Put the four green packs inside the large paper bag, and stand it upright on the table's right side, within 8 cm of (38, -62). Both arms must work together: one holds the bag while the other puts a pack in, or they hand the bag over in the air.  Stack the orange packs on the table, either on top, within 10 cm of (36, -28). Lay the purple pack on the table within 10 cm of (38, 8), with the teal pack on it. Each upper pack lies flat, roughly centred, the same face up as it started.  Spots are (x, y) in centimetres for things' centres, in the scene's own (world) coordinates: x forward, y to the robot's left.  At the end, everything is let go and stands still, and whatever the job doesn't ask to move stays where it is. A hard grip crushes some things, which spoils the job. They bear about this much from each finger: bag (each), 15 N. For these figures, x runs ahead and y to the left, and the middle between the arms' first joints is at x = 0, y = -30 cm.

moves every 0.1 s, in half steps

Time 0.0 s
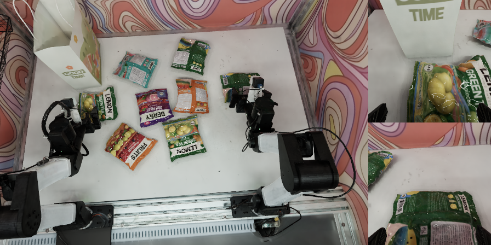C571 R557703358493537592600505506093 L404705336491546588599501510094

R501500503489500499500 L477494520506496501495
R500498504478500499500 L456486539511492501495
R500494509472500498500 L438478557517488501495
R499486513470498497500 L434462571523490502495
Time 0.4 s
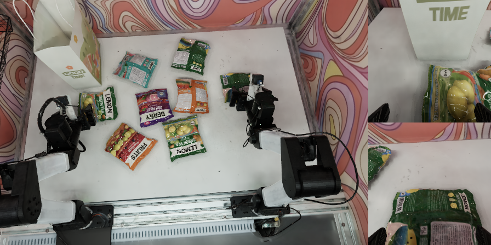C571 R557702359493544589600505505093 L397707340485545588599501516088

R499498506464498497500 L437454574527492504495
R500512500458498496500 L438454573527492504495
R500514496456498495500 L439456571526492506495
R501510494458498496500 L443460566526492506495
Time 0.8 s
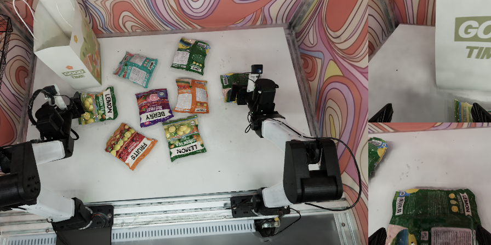C571 R557702362493558581600505505093 L386703351478536591597500523082

R501508489462498496500 L449462558524494505495
R501510487469498496500 L458466549520496505495
R502512486475498497500 L474470532516498503495
R502510492469498496500 L488476521513500501495
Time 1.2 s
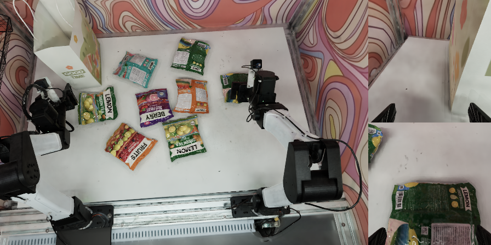C571 R557702361494569573600504504093 L380700357474530592596500527075

R500504500458498496500 L497484512508502502495
R501500507450498494500 L498488510506502501495
R502510496443498494500 L498488510506502501495
R503524479436496495500 L498490510506502501495
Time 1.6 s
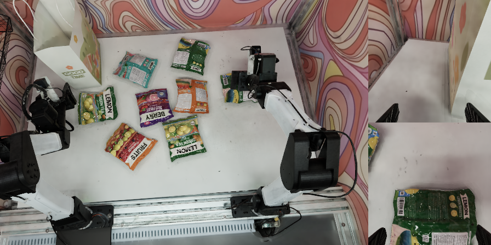C571 R557698367495579560600504504093 L380700357474528592596500527069

R503530470430496494500 L498490508506502501495
R505526469430496494500 L497492505504502500495
R504522467430496494500 L499494502502500501495
R505520460430498494500 L501496503500500500495
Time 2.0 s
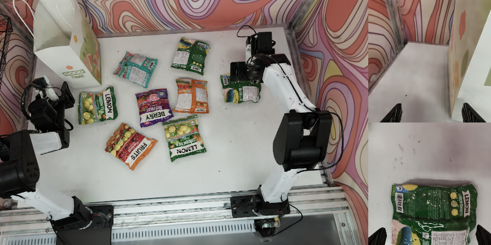C571 R556699371496592538600503504093 L379699358475526593597500526062

R506518459430498494500 L502500501500500500495
R508516455428498493500 L502500501500500500495
R507512452428496493500 L501502498500500500495
R507512446441496495500 L503502499500500500495
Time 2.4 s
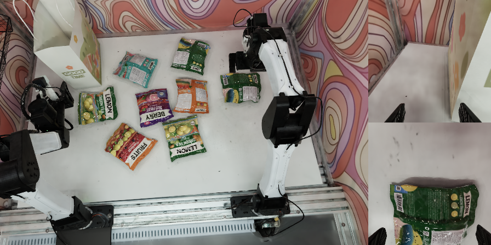C571 R556700375497599516600502504093 L379698358475526593597500526055

R507514433453498496500 L501502498498500499495
R507510428464498497500 L501502498498500499495
R507504448475498497500 L501502498498500499495
R505502465483498499500 L501502498498500499495
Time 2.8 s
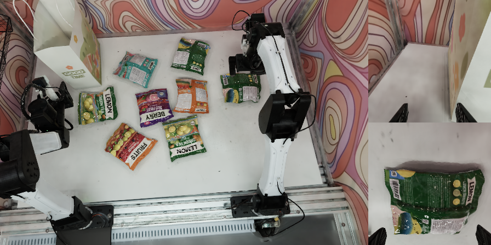C571 R556701369498600504600502504093 L379698358475526593597500526049

R505502471487498499500 L501502498498500499495
R506502478489498499500 L501502498498500499495
R504502486492498498500 L501502498498500499495
R504500491 L501502498500500500495
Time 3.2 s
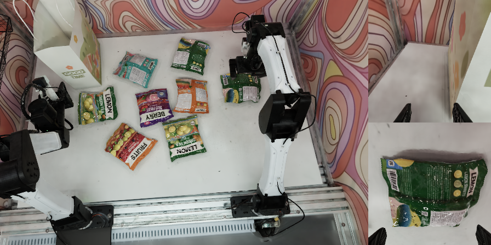C571 R557701366499600499600501505093 L379699358475526593597500526042

L501500498500500500495
R502504501 L501500498500500500495
R501506503 L500500500500500500495
R501504503 L500500500500500500495
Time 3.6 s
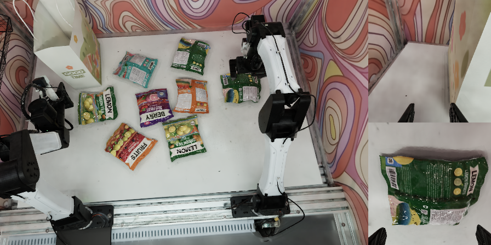C571 R557701366499600498600501505093 L379699358475526593597500526036

L500500500500500500495
L500500500500500500495
L500500500500500500495
L500500500500500500495
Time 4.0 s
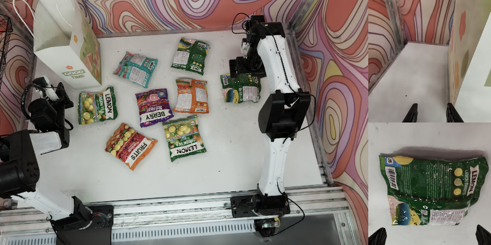C571 R557701366499600498600501505093 L379699358475526593597500526029

L500500500500500500495
L500500500500500500495
L500500500500500500495
L500500500500500500495
